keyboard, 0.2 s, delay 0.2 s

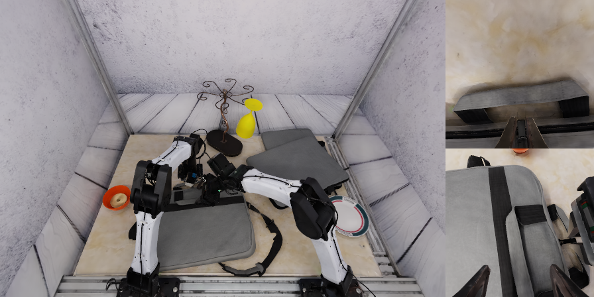R -89 772 438, -70 72 3, 5 0 100, 63. L -131 831 537, -1 100 -1, 100 1 7, 9. Camera 876, 1 75 66, 100 -1 0

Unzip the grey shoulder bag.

R> x1 L> x9
